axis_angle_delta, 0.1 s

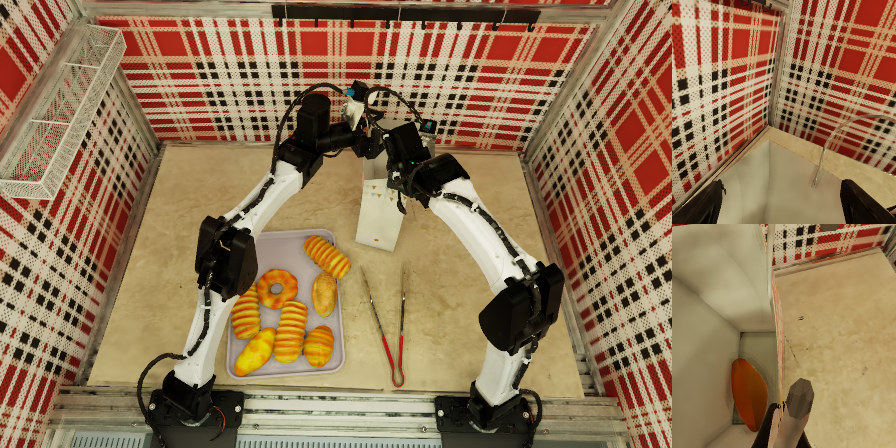R 451 -156 261, 67 -19 -72, -28 -96 0, 2. L 548 -91 315, 39 -92 -8, -91 -40 14, 77. Camera -125 15 970, 53 0 -85, 2 -100 1

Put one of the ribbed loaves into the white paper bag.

right gripper: 0.0
left position: 0.0 0.0 -0.2; rotation: 0.30 0.95 0.04 0.3; gripper: 7.8
